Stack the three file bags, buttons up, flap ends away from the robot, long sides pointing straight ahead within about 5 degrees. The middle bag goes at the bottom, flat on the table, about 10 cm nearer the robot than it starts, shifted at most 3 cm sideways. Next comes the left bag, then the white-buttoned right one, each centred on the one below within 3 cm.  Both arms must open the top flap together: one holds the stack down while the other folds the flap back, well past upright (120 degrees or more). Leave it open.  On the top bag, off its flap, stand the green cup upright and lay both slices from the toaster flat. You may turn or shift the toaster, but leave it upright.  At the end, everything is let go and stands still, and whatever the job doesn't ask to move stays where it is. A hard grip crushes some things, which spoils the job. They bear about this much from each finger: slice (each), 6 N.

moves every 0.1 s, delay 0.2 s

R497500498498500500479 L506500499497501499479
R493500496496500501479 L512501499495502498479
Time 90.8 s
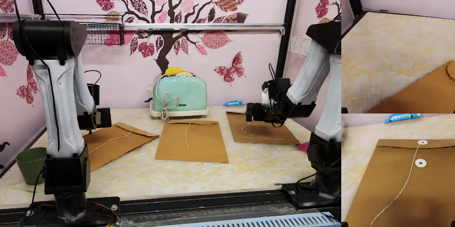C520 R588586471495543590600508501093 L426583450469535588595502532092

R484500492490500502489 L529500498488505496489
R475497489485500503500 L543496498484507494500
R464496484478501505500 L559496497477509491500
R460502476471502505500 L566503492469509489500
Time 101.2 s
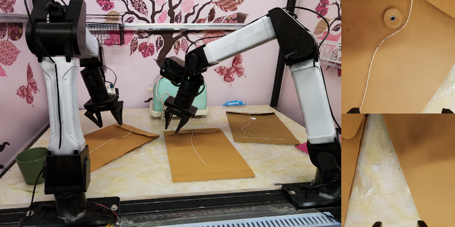C520 R501584428466594510590535476033 L448584437522597512596481482071

R435524497490519506500 L449516523500529496500
R446531496490517504500 L459528518499526496500
R469536496492512501500 L482532507498519495500
R485536496494509499500 L496529503498513495500
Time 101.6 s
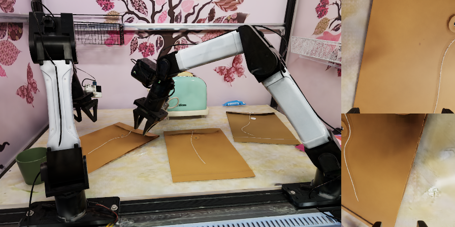C520 R473586429456589510579543457033 L422586450524597509588483455071

R496528496496505498500 L505517501500508496500
R496520497497503499500 L506509503501504496500
R498519497498502498500 L507508503500502496500
R498520496498502498500 L507507502500502496500
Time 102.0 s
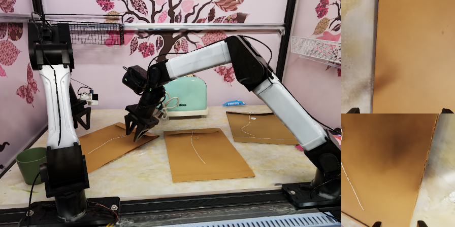C520 R467591429456589510575542449033 L417592450526597504581481445071

R498520496498501498500 L507507502499501496500
R498520496 L508507502499501496500
R499518496 L507507502499500496500
R500513496 L504505501
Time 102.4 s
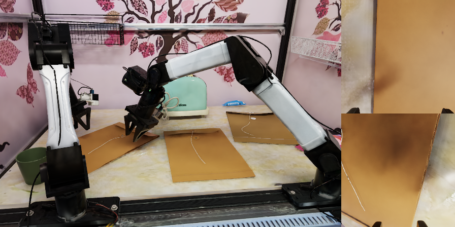C520 R467592429456589510574542448033 L417593451526596504581481444071

R501506497 L503502501
L501499501
L500499501
hold
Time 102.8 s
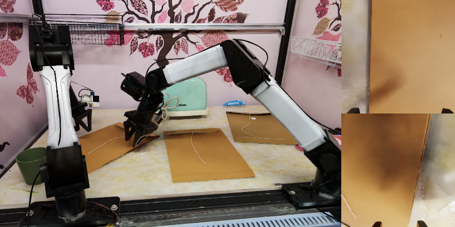C520 R467596428458590508575540447033 L418594451529596504580477444071

R500498501
hold
R500498501
hold
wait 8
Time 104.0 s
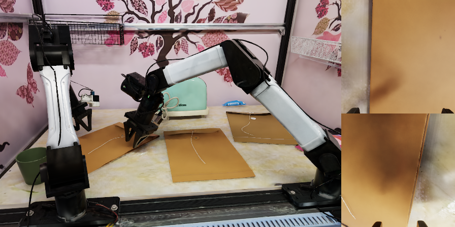C520 R467596428458590508575540447033 L418594451529595504580478444071

hold
hold
hold
hold
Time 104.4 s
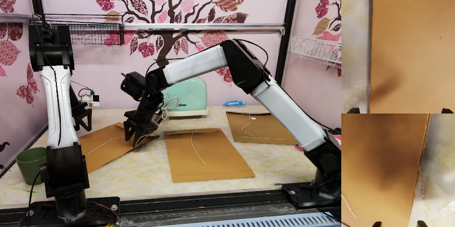C520 R467596428458590508575540447033 L418594451529595504580478444071

R500504501 L500505499
R500509502 L501510499
R499513502 L501515499
R499517502 L501519498
R499521502 L502520497
R500522501 L502519498500499500500
R501521501500498499500 L501516499
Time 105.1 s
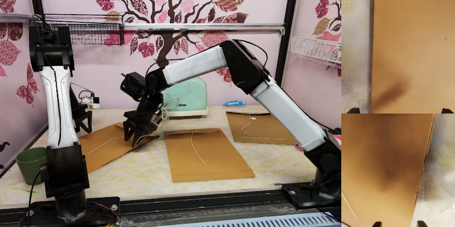C520 R466596428457590509574541447033 L418597451529596504580478444071

R502519501 L501514499
R501517501 L501512499
R501517501 L502512498
R502516501 L502510497
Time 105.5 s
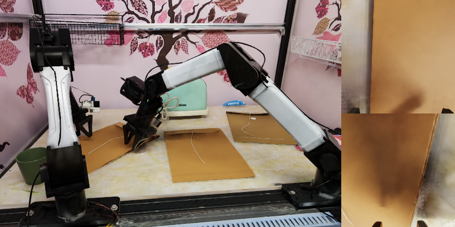C520 R466599428457590509575541448033 L418600451529596505580478445071

R503514501 L502509497
R503512501 L502507497
R503511501 L503506497
R503512501 L503506496
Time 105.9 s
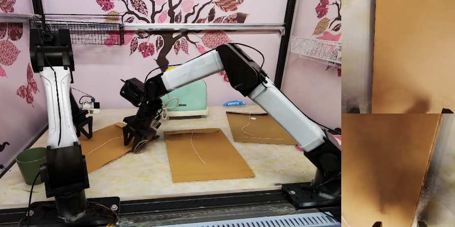C520 R465601428457590509575541448033 L418602451529596505580479445071

R503511501 L503506496
R502507500 L503506496
R503507500 L503506496
R503507499 L503506496
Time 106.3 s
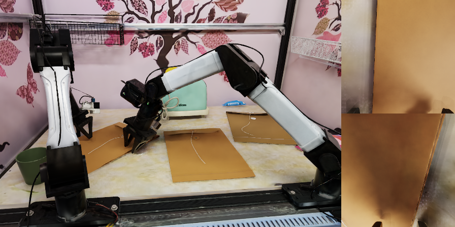C520 R465602429456589508575542449033 L418602452529596506581479445071

R504507499 L503506496
R504507499 L503506496
R504507498 L503506496
R504507498 L503506496
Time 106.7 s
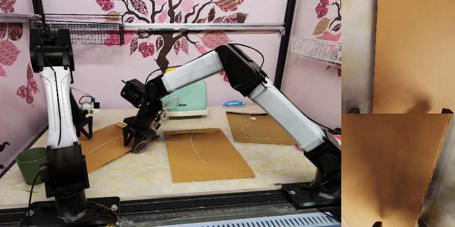C520 R465602429455589508575542449033 L418602452529596506581479445071

R501504501 L508504492
R497502504 L513502488
R491499508501500501500 L519501483495500497500
R487498510503501505500 L524501479491501494500
R486496510504501507500 L526501477490501491500
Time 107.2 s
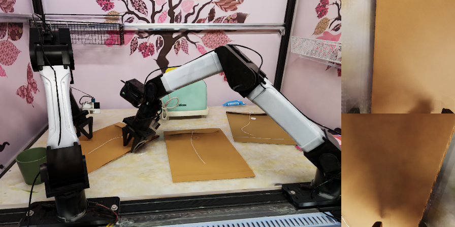C520 R464602430455589508575543449033 L419602451528596507581481445071

R481495512506501509500 L530500473488501489500
R482489512506501509500 L529497474488501489500
R482484512505501509500 L529493474488501489500
R483471511505501509500 L529484474488501489500
R483459511505501509500 L529475474488501489500
R485447511505501509500 L530466475489501489500
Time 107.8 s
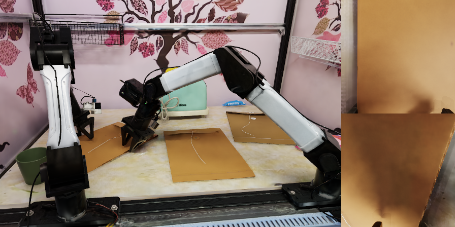C520 R463602430455589508574543449033 L420602451528596507581481445071

R485434511506501510500 L531460479491502490500
R484429512507501512500 L531458482493502491500
R485426511508500513500 L532457482495501492500
R484430511508500514500 L531461482495501492500
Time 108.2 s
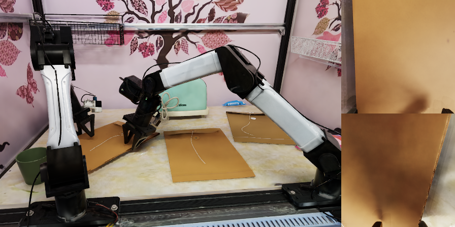C520 R466598430459591506576538448033 L421598448530595502581476446071

R483430511509500516500 L529466482495501492500
R479431513510500518500 L525473484495501492500
R476432513510500519500 L523478485496501492500
R475435513510500519500 L522479486496501492500
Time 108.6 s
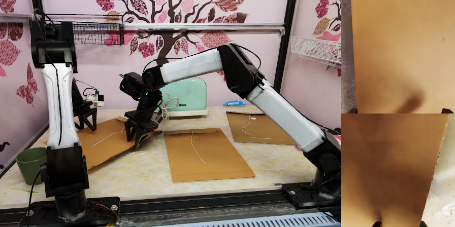C520 R468596429463593504578533447033 L424592448530595501580475446071

R474438513510500519500 L522479487497501492500
R474439513510500519500 L521479487497501492500
R474438513510500519500 L521479487497501492500
R474441513510500518500 L521481487496501492500
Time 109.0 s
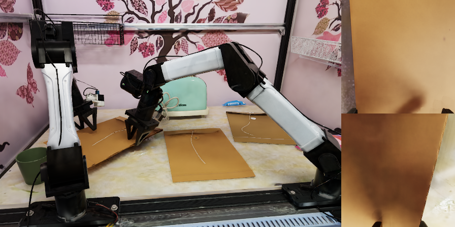C520 R469594429463593505578534447033 L424592447530595500580474446071

R475449513509500517500 L521486487495501492500
R475460513508500515500 L521492485494501492500
R476465512508500514500 L522494484493501491500
R476466512508500514500 L521494484493501491500
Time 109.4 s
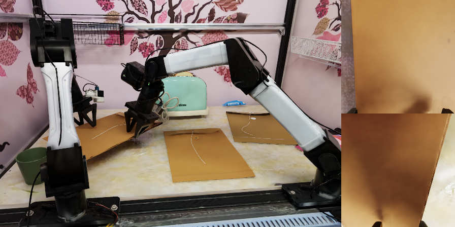C520 R468588429460591506577537448033 L424588448529596503580477445071

R476467512508500514500 L521494484493501491500
R476467512508500514500 L521494484493500491500
R478468511508499514500 L523494481493499491500
R480469510508497515500 L524495478493498491500
R488470507508492515500 L530496469494494492500
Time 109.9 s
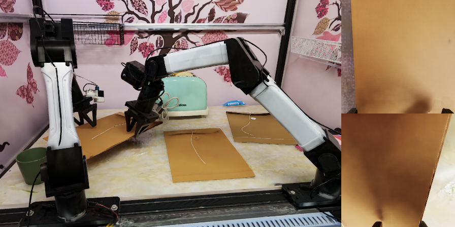C520 R468588429460591506577537448033 L424588448529596503581477445071

R495470504508488515500 L535496464494490492500
R505471504508483516500 L545495462496486492500
R510471505508480517500 L551494465498483493500
R516473505508477517500 L558495469499481493500
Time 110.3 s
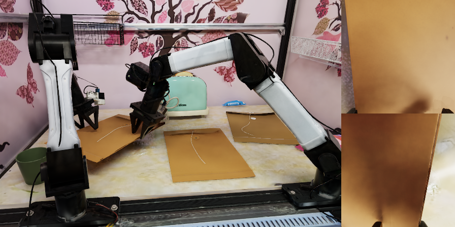C520 R474588428462592503581535452033 L428589441529596502584475452071

R519475507508476518500 L561495474500480493500
R520477508508476518500 L564496482501481492500
R521479507507475518500 L565497487502481492500
R521480506506476517500 L565497493503481493500
